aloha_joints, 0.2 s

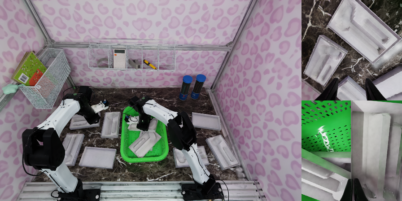R joints 38 130 112 -72 -4 -37, 337 -19 69, -6 3 -100, 96 -26 -7, 2. L joints -5 102 86 -61 1 47, 377 267 140, 21 -4 -98, -77 -62 -14, 44. Camera -109 -32 876, 64 -4 -77, -5 -100 1
[-0.086, 1.781, 1.501, -1.070, 0.019, 0.820, 0.48, 0.661, 2.278, 1.952, -1.259, -0.076, -0.642, 0.02]

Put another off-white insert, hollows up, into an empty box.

[-0.086, 1.781, 1.501, -1.070, 0.019, 0.820, 0.59, 0.658, 2.276, 1.972, -1.283, -0.083, -0.643, 0.00]
